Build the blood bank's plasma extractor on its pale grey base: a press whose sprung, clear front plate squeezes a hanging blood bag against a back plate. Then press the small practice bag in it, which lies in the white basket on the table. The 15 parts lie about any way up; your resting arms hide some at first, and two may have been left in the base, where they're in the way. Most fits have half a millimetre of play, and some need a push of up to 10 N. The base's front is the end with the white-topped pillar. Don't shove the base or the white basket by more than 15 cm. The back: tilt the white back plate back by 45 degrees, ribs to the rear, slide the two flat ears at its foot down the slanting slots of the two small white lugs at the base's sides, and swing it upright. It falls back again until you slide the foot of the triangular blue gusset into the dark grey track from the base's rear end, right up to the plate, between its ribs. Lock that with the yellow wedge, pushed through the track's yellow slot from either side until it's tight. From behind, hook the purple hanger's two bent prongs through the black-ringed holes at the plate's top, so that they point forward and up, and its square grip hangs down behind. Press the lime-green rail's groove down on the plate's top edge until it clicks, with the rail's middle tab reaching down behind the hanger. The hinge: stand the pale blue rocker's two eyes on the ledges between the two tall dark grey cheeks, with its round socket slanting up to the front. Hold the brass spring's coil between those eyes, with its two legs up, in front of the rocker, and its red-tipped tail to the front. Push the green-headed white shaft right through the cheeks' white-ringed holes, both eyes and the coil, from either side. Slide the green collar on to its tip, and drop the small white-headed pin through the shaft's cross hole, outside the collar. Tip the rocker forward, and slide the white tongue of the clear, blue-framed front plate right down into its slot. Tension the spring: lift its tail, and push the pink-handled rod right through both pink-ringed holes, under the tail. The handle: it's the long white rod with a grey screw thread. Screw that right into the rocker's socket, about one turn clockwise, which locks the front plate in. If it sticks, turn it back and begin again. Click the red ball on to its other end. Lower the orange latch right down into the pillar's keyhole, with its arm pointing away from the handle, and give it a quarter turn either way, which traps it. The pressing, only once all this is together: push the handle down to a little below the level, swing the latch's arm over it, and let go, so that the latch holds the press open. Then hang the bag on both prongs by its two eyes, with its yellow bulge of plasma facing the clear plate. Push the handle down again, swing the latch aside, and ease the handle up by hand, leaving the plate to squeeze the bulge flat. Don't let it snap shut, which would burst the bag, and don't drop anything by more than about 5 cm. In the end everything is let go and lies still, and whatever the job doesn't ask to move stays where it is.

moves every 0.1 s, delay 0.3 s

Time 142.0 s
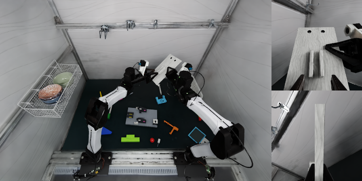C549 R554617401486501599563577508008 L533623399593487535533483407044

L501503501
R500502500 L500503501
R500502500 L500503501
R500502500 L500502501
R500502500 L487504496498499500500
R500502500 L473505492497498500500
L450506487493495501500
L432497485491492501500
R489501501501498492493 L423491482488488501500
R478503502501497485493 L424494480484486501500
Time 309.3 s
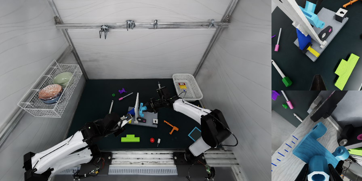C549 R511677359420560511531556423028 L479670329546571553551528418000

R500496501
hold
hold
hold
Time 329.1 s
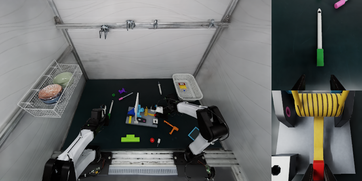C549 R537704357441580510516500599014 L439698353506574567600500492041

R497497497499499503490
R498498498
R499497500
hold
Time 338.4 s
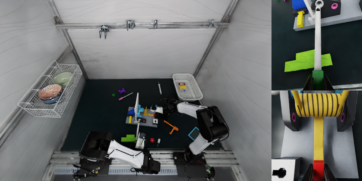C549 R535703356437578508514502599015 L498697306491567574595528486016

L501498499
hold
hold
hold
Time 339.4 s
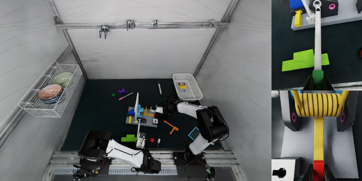C549 R535703356437578508514502599015 L499696305493569572596525485016

L498501505
L498501506
L498501507
L498502507
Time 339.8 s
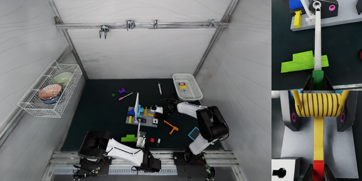C549 R535703356437578508514502599015 L499696307494569572596524485016

L497502507
L497502505
L498502503
L498502502
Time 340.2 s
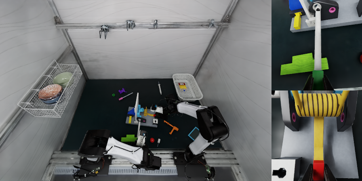C549 R535703356437578508514502599015 L500696308493569572596524486016

L498502502
L498502502
L498502502
L499501501
hold
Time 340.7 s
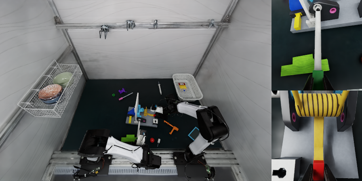C549 R535703356437578508514502599015 L499696309493569572596524486016

hold
hold
L500500503
L500500506
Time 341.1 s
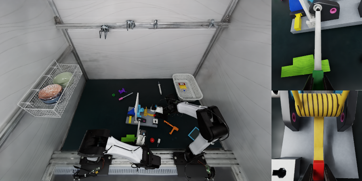C549 R535703356437578508514502599015 L499696309493569572596525485016

L501500508
L502500509
L502500509
L502500508
L501500505
L501500502
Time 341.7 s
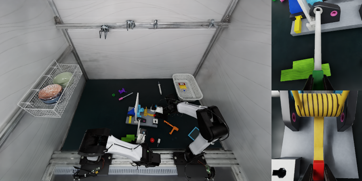C549 R535703356437578508514502599015 L499697312493568573596525485016

hold
hold
hold
R498502500500500499490
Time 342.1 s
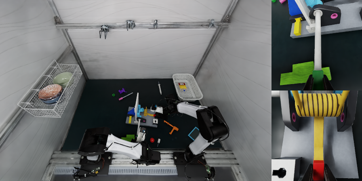C549 R535703356437578508514502599015 L500697314493568573596526485016

R496504501501500498490
R494506501501500497490
R493508502501501496490
R494510502500501496490
R497509503500502496490
R499508503499502497490
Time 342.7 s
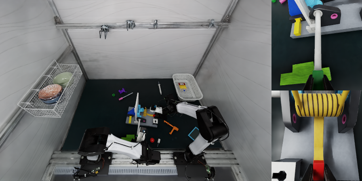C549 R534703356438578508514501599015 L500697314493568573596526485016

R500508502
R500507502
R499507502
R499507502
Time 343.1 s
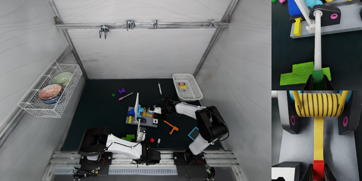C549 R533704356440580509514499599015 L500697314493568573596525485016

R499506501
R499503502
hold
hold
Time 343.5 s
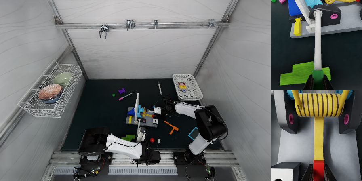C549 R533705356441580508515501599015 L500697314493568573596525485016

hold
hold
hold
R497500499
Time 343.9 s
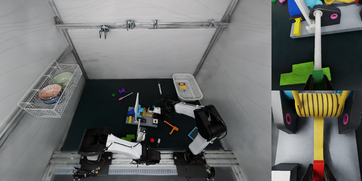C549 R533706356441580509515500599015 L500697314493568573596525485016

R495501499
R492501500
R492501501
R492501503
R491500502
R491501502
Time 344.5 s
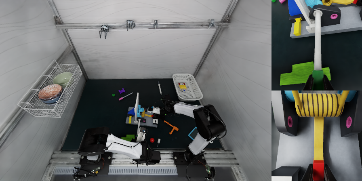C549 R531706356441581508515501599015 L500696314493568573596525485016

R492500502
R492501502
R492501502
R494501502
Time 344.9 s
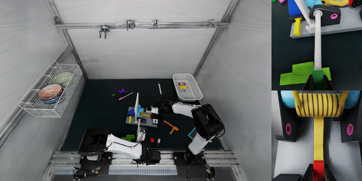C549 R529706356441581508514501599015 L500696314493568573596525485016

R497500501
hold
hold
hold
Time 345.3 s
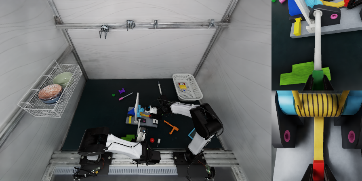C549 R526707357441581508515501599015 L500696314493568573596525485016

R500499502501500501490
R499498503
R499498502
R499498502
R499498502
R499498502
R499498502
R499498502
R499498502
R499498502
R500499502
R499499502
R500499501
R499499501
R499499501
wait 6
L500500503500500499490
L501500506
L501500507
L501500509
L501501510
L501501509
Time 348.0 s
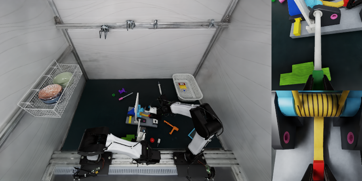C549 R526707357441580508515500599014 L500696314493569572596525485016

L501501509
L500501510
L500501509
L500502510501500500490
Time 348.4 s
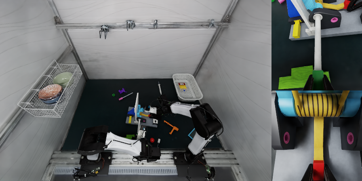C549 R526707357441580509515500599014 L500696316493569572596524486016

L500500500500500500490
hold
hold
hold
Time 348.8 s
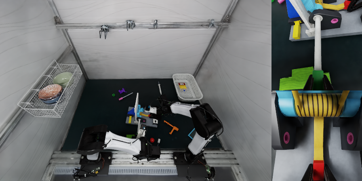C549 R526706357441580509515500599014 L500696317493570571596524485016

L501501504
L502501507
L502501508
L501501510
L500500500
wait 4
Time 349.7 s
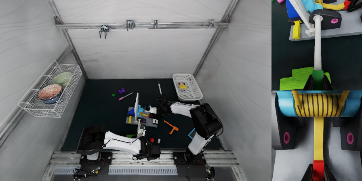C549 R526706357441580509515500599014 L500696317493571571596524485016

L500500500
L498500499503500500490
L498500499
L498500500
L497500500502500502490
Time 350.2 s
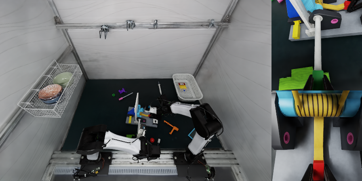C549 R526706357441580509515500599014 L500696317494571571596523485016

L497500501502500502490
L497500501502500502490
L497500501502500502490
L497500501502500502490
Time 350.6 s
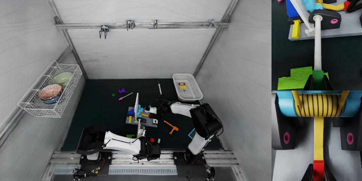C549 R526706357441580509515500599014 L501696317494571570597522486016

L497500501502501502490
L497499501
L497499501
L497499501
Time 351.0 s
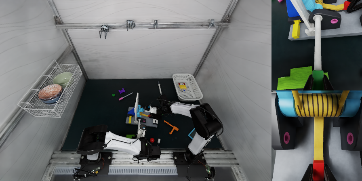C549 R526706357441580509515500599014 L501696317494570571597522486016

L497499501
L497499502
L498499502
L498499502
L499499502
L499499501
hold
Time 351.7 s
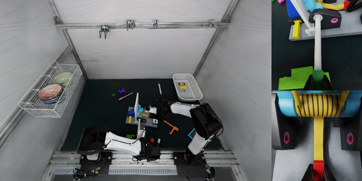C549 R526706357441580509515500599014 L500696317494570572596524485016

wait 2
L500499504
L500499507
L501499506
L502499508
L502499510
L502499510
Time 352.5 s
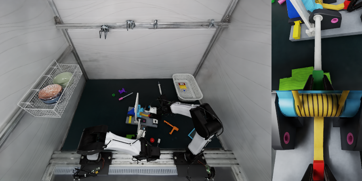C549 R526706357441580509515500599014 L500696317494569572596524485016

L500500500500500500490
L500500500
hold
hold
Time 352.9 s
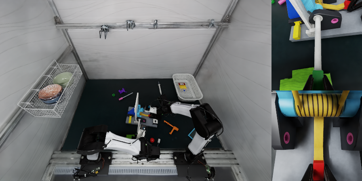C549 R526706357441580509515500599014 L500696317493569572596525485016

L500500497
L500501494
L500501493
L499501492
L499501491500499500490
L499502491
L499502493
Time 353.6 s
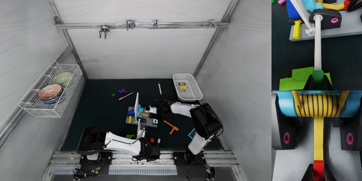C549 R526706357441580509515500599014 L500696317494569572596524485016

L499501496
L499501497
L499501498
L499501498
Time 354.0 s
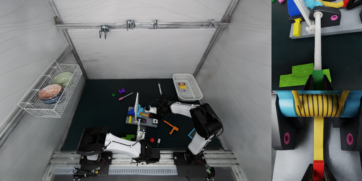C549 R526706357440580509515500599014 L500696315494569572596524485016

L499501498
L499501498
hold
hold
hold
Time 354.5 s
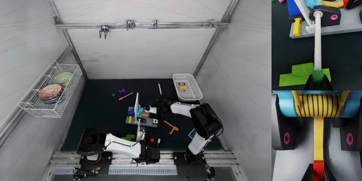C549 R526706357440580509515500599014 L500696314494569572596524485016

hold
hold
hold
R502501500
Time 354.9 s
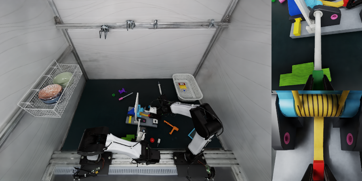C549 R526706357440580509515500599014 L500696314494568573596524485016

R502502500
R502502500
R501502499
R501502499
R501502499
R501502499
R501502499
R501502499
R501502499
R501502499
R501502499
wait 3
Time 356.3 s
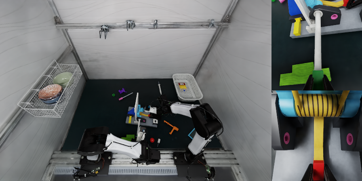C549 R526707357440580509514500599014 L500696314493569572596524486016

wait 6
L500501503
L501501506
L501501506
L502501508
L502501511
L503501511
L503501512
L503501512
L500500500500500500490
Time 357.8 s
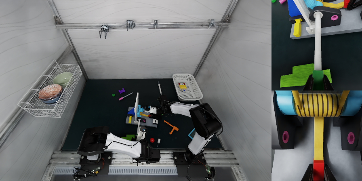C549 R526707357441580509514500599014 L500696315493569572596525485016

hold
hold
hold
L500500504
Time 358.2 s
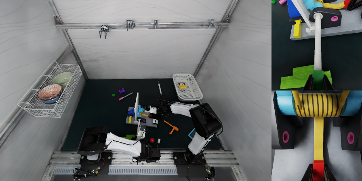C549 R526707357441580509514500599015 L500696316493569572595526485016

L501500507
L501500507
L502500510
L502500512
L502500513
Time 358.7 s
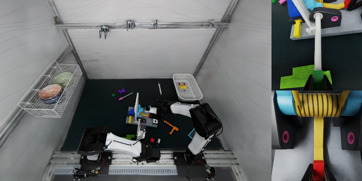C549 R526707357441580509514500599015 L500696316493569572595526485016

L500500500500500500490
L500500500
hold
hold
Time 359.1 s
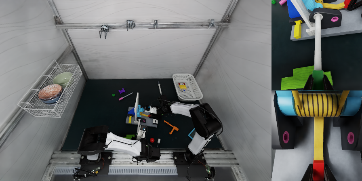C549 R526707357441580509515500599015 L500696316492569572595527484016

L501500499500499499490
L502500497500499497490
L502500498
hold
hold
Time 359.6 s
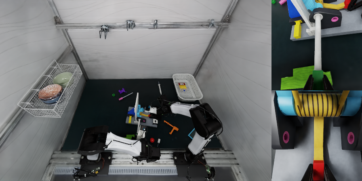C549 R526707357441580508515500599015 L500696316493569572595526485016

hold
hold
L501500503
L502500506
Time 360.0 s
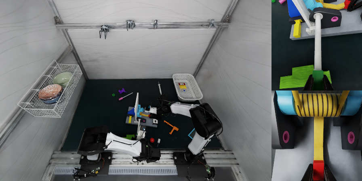C549 R526707357441580508515500599015 L500696316493569572596525486016

L502500506
L502500509
L503500511
L503500512
L500500500500500500490
L500500500
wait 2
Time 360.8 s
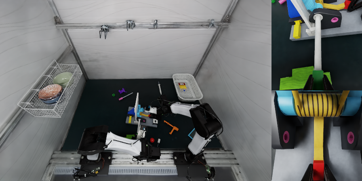C549 R526707357441580509515500599015 L500696317493569572596525485016

L500500497
L499501494
L499501495
L498501494
L498501493500500500490
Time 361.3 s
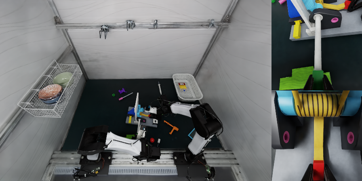C549 R526707357441580509515500599015 L500696316493569572596525486016

L498501495
L499501497
hold
hold
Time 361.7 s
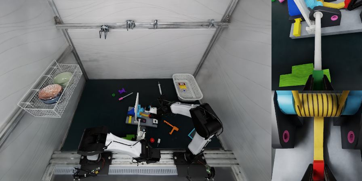C549 R526707357441580509515500599015 L500696315493569572596524486016

hold
R499499501501501501490
R499498501
R499498501
R499498501
R499498501
R499498501
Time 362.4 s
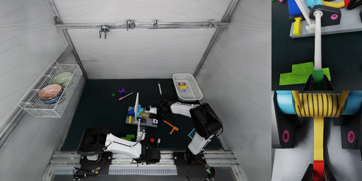C549 R526707357441580509515500599015 L500696314494569572596524486016

R499497501
R499497501
R499498502
R499498502
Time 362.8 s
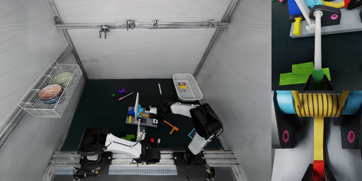C549 R526707357441580509515500599014 L500696314493569572596524486016

R500499502
R499499502
R499499502
R499499502
R500499502
R500499502
R500499502
R499499501
hold
R499499501
R500499502
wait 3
L500500503
L500500506
L501500506
L502500508
L502500511
L502500511
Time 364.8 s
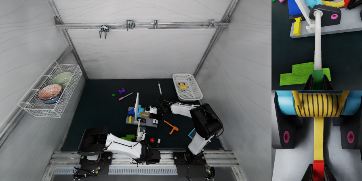C549 R526707357441580509516500599014 L500696314493569572596525486016

L503500512
L503500512
L503501512
L503501512
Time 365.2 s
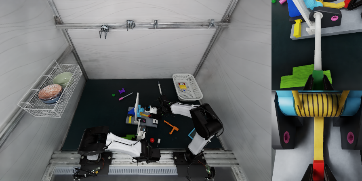C549 R526707357441580510515500599014 L500696315493569572595526485016

L500500500500500500490
hold
hold
hold
